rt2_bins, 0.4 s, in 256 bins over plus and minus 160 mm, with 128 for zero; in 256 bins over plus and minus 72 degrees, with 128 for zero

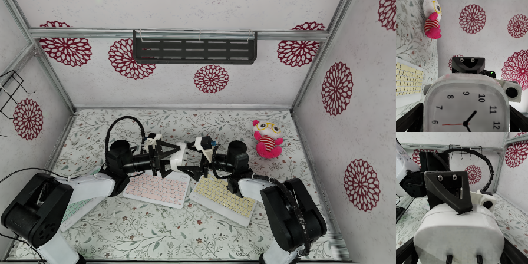R 324 -30 215, 18 98 0, 98 -18 0, 86. L 328 -3 206, 20 -98 -2, 2 -2 100, 93. Camera -112 -71 881, 63 -1 -77, 0 -100 1

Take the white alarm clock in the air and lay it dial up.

0 128 128 128 128 128 128 130 128 127 128 128 128 128 11
